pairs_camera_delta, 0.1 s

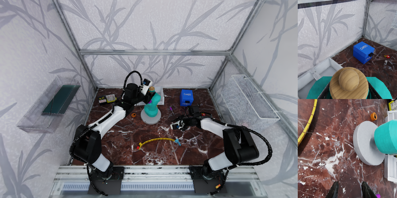R 177 179 886, -72 22 66, -24 -97 7, 32. L 19 -49 798, 70 -34 63, 69 56 -46, 38. Camera 887, 1 -63 -77

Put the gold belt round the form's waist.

R: position x=+12 y=+24 z=-18 rotation rx=-2.5 ry=+8.3 rz=-11.2 grip=+1 | L: position x=+8 y=-1 z=+0 rotation rx=+0.7 ry=-8.7 rz=-12.3 grip=-4
